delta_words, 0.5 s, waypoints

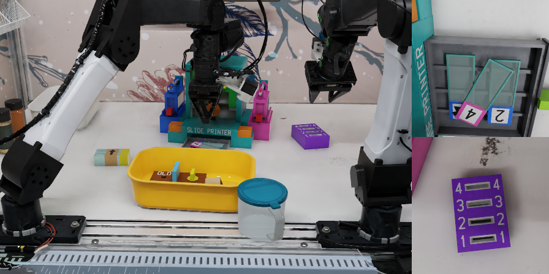R 268 327 1059, -4 85 53, 100 0 7, 43. L 3 367 1050, 1 100 3, -17 3 -99, 37. Camera 467, 0 37 93, 100 0 0

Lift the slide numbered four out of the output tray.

R right 0 close 1 L left 4 down 7 away 1 tipnear 1 cw 2 close 1
